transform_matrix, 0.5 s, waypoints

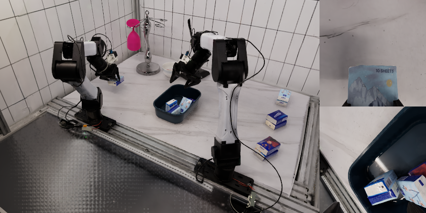R 266 18 153, -17 49 -85, 61 -63 -49, 73. L 217 355 94, 53 -12 -84, 14 -97 22, 41. Camera -589 -391 718, 69 41 -59, 52 -86 1
right matrix: 0.777 0.605 -0.173 0.266 0.600 -0.630 0.492 0.018 0.189 -0.486 -0.853 0.153; gripper: 0.073
left matrix: 0.840 0.136 0.526 0.217 0.232 -0.965 -0.120 0.355 0.491 0.222 -0.842 0.094; gripper: 0.041

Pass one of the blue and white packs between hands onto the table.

right matrix: 0.559 0.828 -0.046 0.248 0.772 -0.499 0.394 0.013 0.303 -0.256 -0.918 0.136; gripper: 0.074
left matrix: 0.807 0.245 0.537 0.190 0.213 -0.969 0.123 0.429 0.551 0.015 -0.834 0.053; gripper: 0.035
